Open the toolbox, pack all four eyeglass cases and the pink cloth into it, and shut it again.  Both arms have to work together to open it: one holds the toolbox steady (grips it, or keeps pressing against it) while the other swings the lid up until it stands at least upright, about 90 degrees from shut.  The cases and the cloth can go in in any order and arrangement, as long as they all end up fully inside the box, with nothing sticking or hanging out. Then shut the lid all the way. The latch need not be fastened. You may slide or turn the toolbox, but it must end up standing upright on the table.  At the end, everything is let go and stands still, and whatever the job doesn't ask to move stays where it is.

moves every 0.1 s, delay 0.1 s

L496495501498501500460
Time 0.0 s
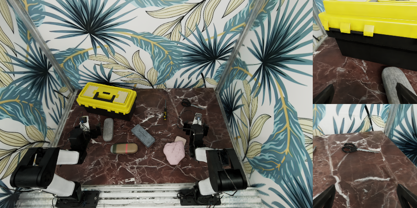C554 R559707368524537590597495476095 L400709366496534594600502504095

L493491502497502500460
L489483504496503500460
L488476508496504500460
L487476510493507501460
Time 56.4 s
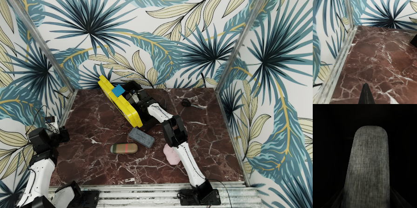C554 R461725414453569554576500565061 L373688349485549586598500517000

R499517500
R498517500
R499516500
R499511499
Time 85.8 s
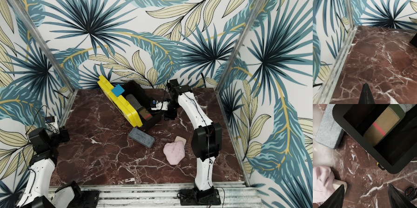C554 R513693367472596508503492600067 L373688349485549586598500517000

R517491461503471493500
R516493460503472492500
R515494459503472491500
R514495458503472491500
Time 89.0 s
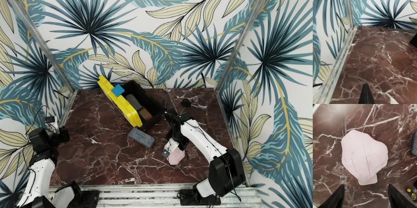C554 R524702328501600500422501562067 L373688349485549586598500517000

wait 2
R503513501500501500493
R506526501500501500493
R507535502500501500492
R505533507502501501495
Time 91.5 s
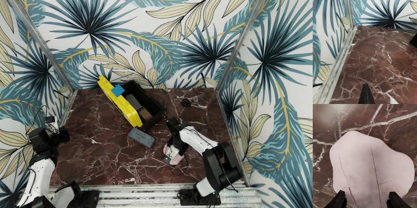C554 R527722327501600498422501562057 L373688349485549586598500517000

R500505503
R500505503
R500505503
R500505503
R501505503
R500505503
R500505503
R501505503
R500505503501501500495
R500505503501501500495
R501505503501501499490
R501505502501501499490
R501505502501501499490
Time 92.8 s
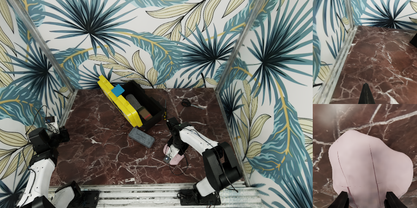C554 R526722328499600499422500562045 L373688349485549586598500517000

R501504501500501499490
R503504500500501498490
R503503500499501498490
R501502501500501499490
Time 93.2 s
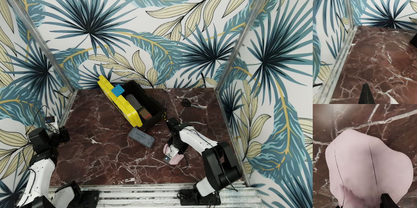C554 R527723328500600499422500562035 L373688349485549586598500517000

R501502501500501500495
R501502501500501500495
R501502501500501500495
R500501501500501500505
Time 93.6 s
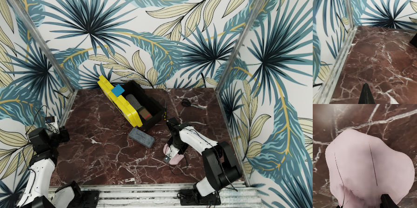C554 R527723328500600499422501563035 L373688349485549586598500517000

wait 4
R500492501
R500482501
R500471502
R499460503500502500500
R497449508500507503500
R496442510500512505500
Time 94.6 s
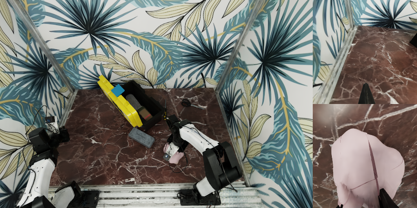C554 R526716331500600500423500564035 L373688349485549586598500517000

R494439514499518508500
R490440515497521511500
R487446515495523512500
R486452514493524513500
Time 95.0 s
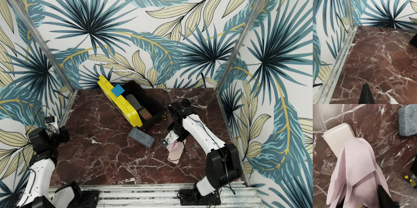C554 R524699342492600506437490577035 L373688349485549586598500517000

R485455514493525514500
R484455515494526514500
R482455516495526515500
R481456516495526515500
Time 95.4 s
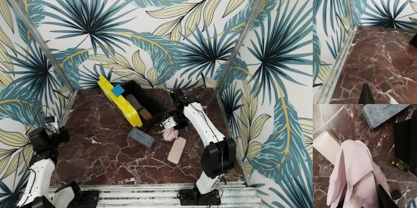C554 R520687352482598508459486590035 L373688349485549586598500517000

R479458517495526515500
R479460519495526515500
R476462519496526515500
R476464520496527516500
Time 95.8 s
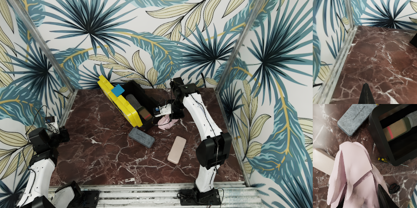C554 R514678363473595513485483597035 L373688349485549586598500517000

R473466520496527516500
R470467521496527516500
R468471521497527516500
R465474519497526516500
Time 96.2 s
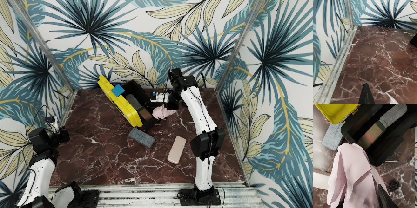C554 R508671374466592521515483597035 L373688349485549586598500517000

R462479518497526516500
R460482520498526516500
R459488521499526516500
R459491523501527516500
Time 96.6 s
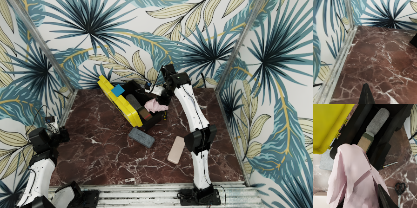C554 R498671380462589526540490591035 L373688349485549586598500517000

R461495523503526515500
R465498522504524514500
R470497521505521513500
R475489519507518512500
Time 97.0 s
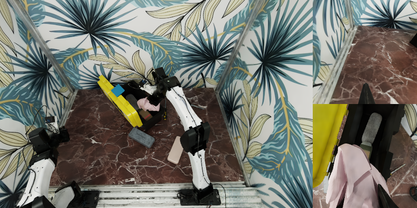C554 R489679385463587532561497580035 L373688349485549586598500517000

R478483517508514511500
R481481513508511510500
R483481510508509509500
R484482508507507507500
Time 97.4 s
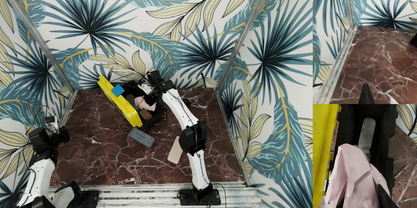C554 R485682389463585538570499571035 L373688349485549586598500517000

R485479507507506507500
R485477507508505507500
R485480506507505507500
R487482504506504506500
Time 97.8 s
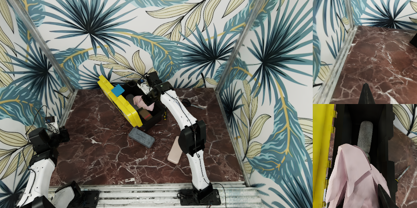C554 R483683391463583542575500567035 L373688349485549586598500517000

R488480503506503505500
R490478502506501505500
R491479501505501505500
R491479500505500504500
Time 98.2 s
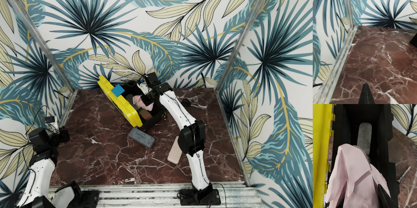C554 R482683391463582543576500565035 L373688349485549586598500517000

R492479500505500504500
R493480500505499503500
R495481500505499503500
R498482501504500503500
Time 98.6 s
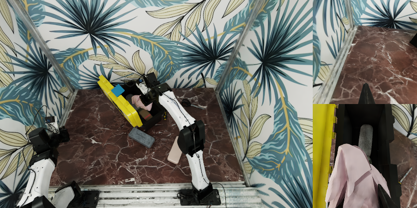C554 R480682391462581544576501565035 L373688349485549586598500517000

R500483501504500502500
R500485500503500502500
R500489500
R500495500
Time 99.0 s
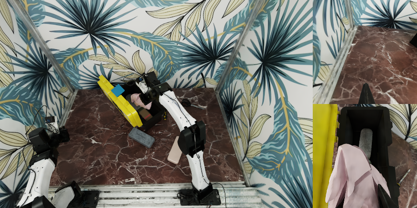C554 R480678392460579547576500565035 L373688349485549586598500517000

hold
R500503500
R500504499
R500503499
R500504499
R500503499
R500503499
R500503500
R500503500
R500503499
R500518500495500496500
R499533501491500493500
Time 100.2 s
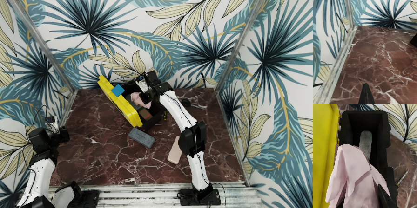C554 R480677392460579547576500565035 L373688349485549586598500517000

R500547501489500491500
R501562499486500489500
R504564496486500488500
R505561495488500489500
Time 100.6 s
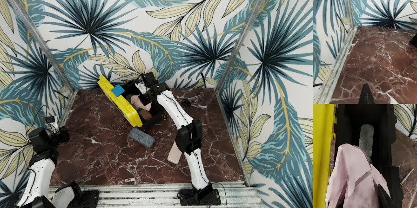C554 R479688392465585539576501565035 L373688349485549586598500517000

R505554496490500490500
R505547496492500492500
R504545497493500493500
R504544496494499493500
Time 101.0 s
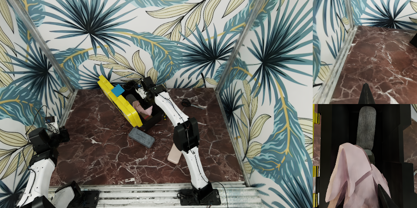C554 R480698391470589534577502564034 L373688349485549586598500517000

R503541498495499494500
R503537499496499495500
R502534499496499495500
R502532499496499495500
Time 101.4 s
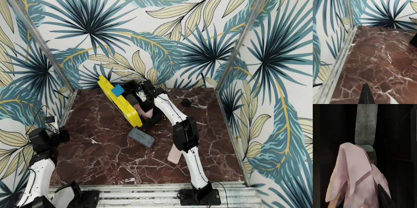C554 R481704390472590532577502564034 L373688349485549586598500517000

R502531499496499495500
R503531498496499495500
R503532497496499495500
R503530497496499495500
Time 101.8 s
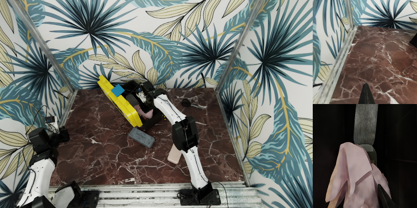C554 R481706390472591531577501564034 L373688349485549586598500517000

R503527497496499495500
R503524497496499496500
R503523497496499496500
R503523497496499496500
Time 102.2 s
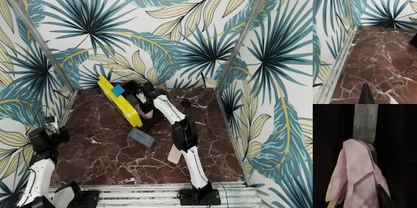C554 R481707391473591531577501564034 L373688349485549586598500517000

R503523497496499496500
R503521497497499496500
R502514497498499497500
R501505498
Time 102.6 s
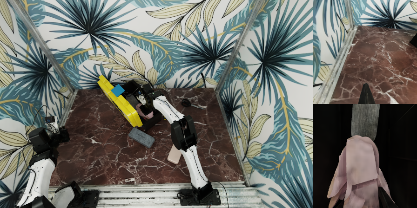C554 R482713390475593528577501564034 L373688349485549586598500517000

hold
hold
hold
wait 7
R500499500500500500514
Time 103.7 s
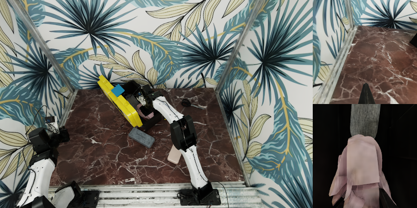C554 R482713390476593528576500565034 L373688349485549586598500517000

R500499500500500500512
R500499499500500500507
hold
R501496500
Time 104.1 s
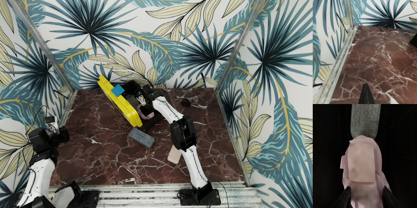C554 R481714389476593528576500565046 L373688349485549586598500517000

R500490500
R500480501
R500470501
R499461503
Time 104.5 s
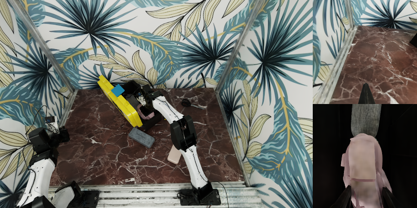C554 R481710390476593528576500565046 L373688349485549586598500517000

R501463500
R502472497
R503486494496500498500
R504497492494500497500
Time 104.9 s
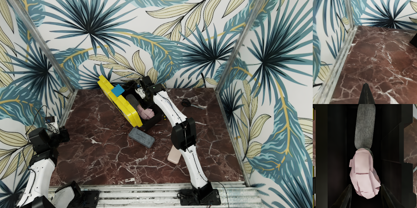C554 R480695391473590533576499565046 L373688349485549586598500517000

R504500493494500497500
R505495494496500498500
R507491493497499499500
R511492490498499500500
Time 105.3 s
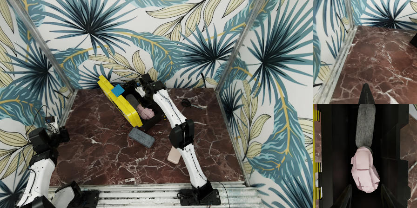C554 R481692390474592531576500565046 L373688349485549586598500517000

R512492490499498501500
R516487489502498504500
R514474492507497508500
R517468493510497511500
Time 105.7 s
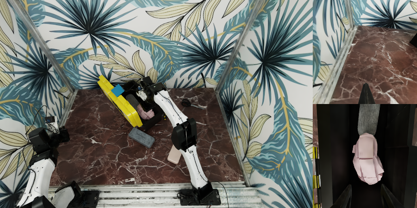C554 R486696383476594524574502567046 L373688349485549586598500517000

R516467495512497512500
R516474491512495512500
R515479488512494513500
R514484484512494513500
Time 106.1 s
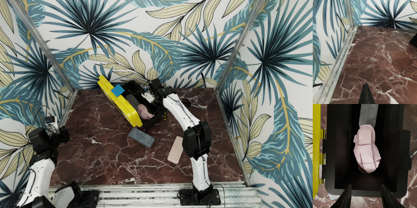C554 R493692376469591528572503569046 L373688349485549586598500517000

R512483483513494514500
R509486481514493514500
R507489480514493515500
R504495478514492515500
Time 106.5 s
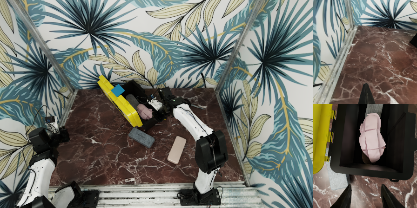C554 R499693366459585532568505573046 L373688349485549586598500517000

R502499477515492515500
R498504478515492515500
R495506479515492515500
R493498490514494513500
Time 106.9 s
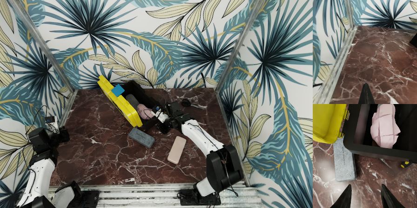C554 R501700353448578535562507578046 L373688349485549586598500517000

R490499492514494512500
R487502490515494513500
R488504488513495511500
R486505488512495511500
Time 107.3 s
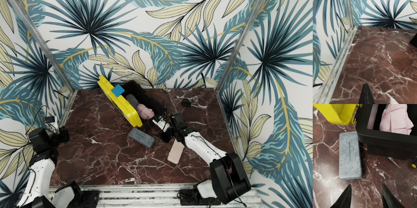C554 R501708346442572537559506581046 L373688349485549586598500517000

R483499494512495511500
R484499495512495511500
R486495498510497509500
R486494502509498509500
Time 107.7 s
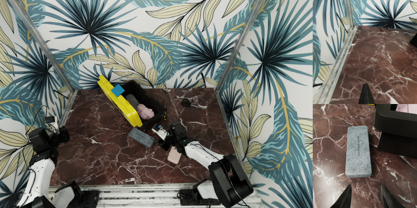C554 R498713341436567539554503584046 L373688349485549586598500517000

R487493504507498508500
R488496504506499507500
R490499502504499506500
R490502501503499505500
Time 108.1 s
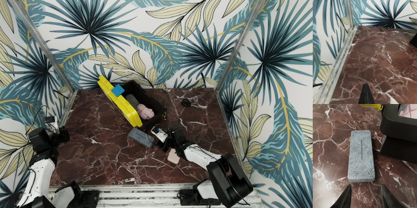C554 R496714341433562541553501585046 L373688349485549586598500517000

R492502502502499505500
R492502502503499505500
R492501502502499505500
R493499501502499504500
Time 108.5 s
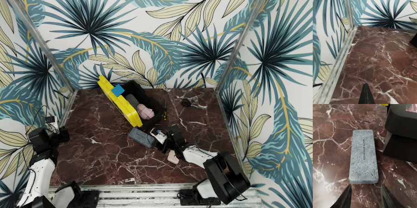C554 R494716340432560541552500585046 L373688349485549586598500517000

R494496503502500504500
R496495503501500503500
R497496502501500503500
R497497502
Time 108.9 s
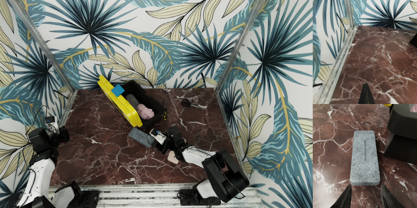C554 R494716340431559542552500586046 L373688349485549586598500517000

R497497502
R497497501
R498499500
hold
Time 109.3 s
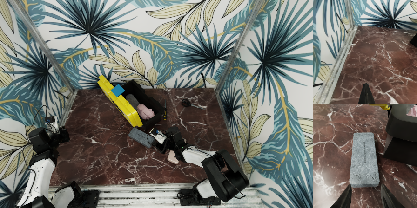C554 R493715341430557543552500585046 L373688349485549586598500517000

hold
hold
hold
hold
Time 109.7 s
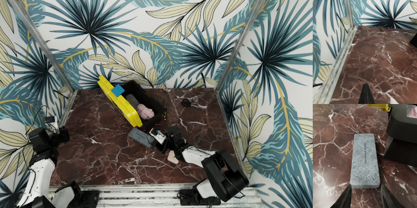C554 R493715341430557542552501586046 L373688349485549586598500517000

R496507502500500500540
R491513505500499500540
R487519507500499500525
R485518510501499500506
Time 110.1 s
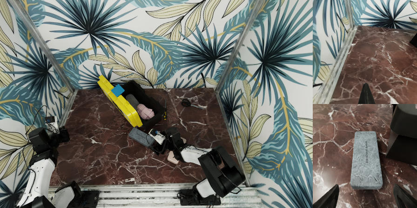C554 R491721340430559539551503586087 L373688349485549586598500517000

R484512514503500501500
R483507518505501502500
R487498519506502502500
R488497519506502502500
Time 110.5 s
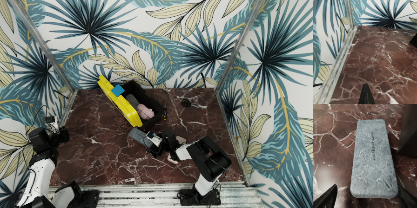C554 R487728341429561537549504587090 L373688349485549586598500517000

R490497518506502502500
R490501516505502501500
R493500513504502501500
R493498512504502501500
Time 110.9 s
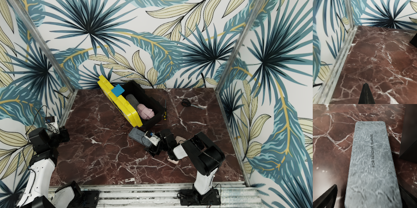C554 R485730343429559537549503587090 L373688349485549586598500517000

R493497514504502501500
R492499514503502500500
R493500513503502500500
R493501512503502500500
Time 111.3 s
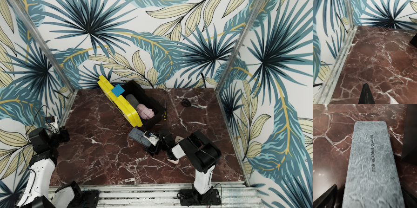C554 R483731344428558538549503587090 L373688349485549586598500517000

R495500510503502500500
R497499509502502500500
R499499507
R500499507
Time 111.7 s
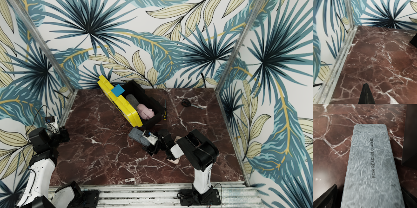C554 R482731345428557539549502587090 L373688349485549586598500517000

R500499507
R500499507
R500499506
R501500504
R501501502
